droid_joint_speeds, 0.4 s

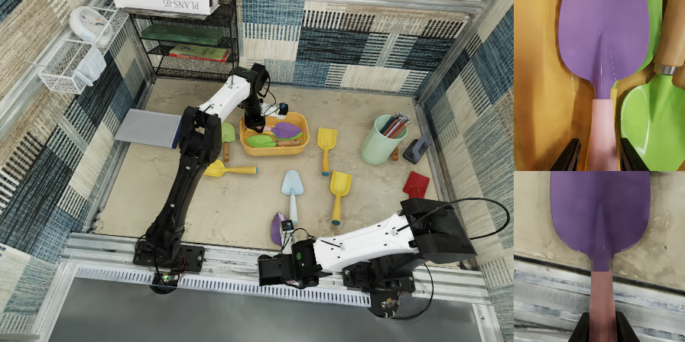R joints 100 92 50 -46 19 85, 10 -44 22, 30 7 -95, 25 -97 1, 22. L joints -21 146 139 -72 11 63, 487 80 44, 8 -24 -97, -99 -9 -6, 35. Camera -182 46 845, 51 3 -86, 9 -100 2

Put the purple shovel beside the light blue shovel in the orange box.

[-0.06, -0.23, 0.45, -0.66, 0.00, -0.09, 1.00, 0.05, -0.35, -0.10, -0.06, 0.02, -0.12, 0.61]
